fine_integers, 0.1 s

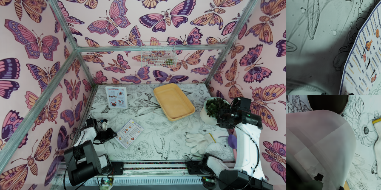R 224 -388 230, 48 -13 -87, -86 16 -49, 13. L 199 280 42, 28 -53 -80, 17 -79 58, 25. Camera -118 68 880, 64 1 -77, -1 -100 -1
22359,-38788,23007,-17683,21470,-6033,1267,19939,28008,4240,25040,3292,2862,2504

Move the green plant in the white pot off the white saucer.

19412,-34307,21539,-19766,19811,-4372,0,18890,29424,7088,25012,3015,2775,2560
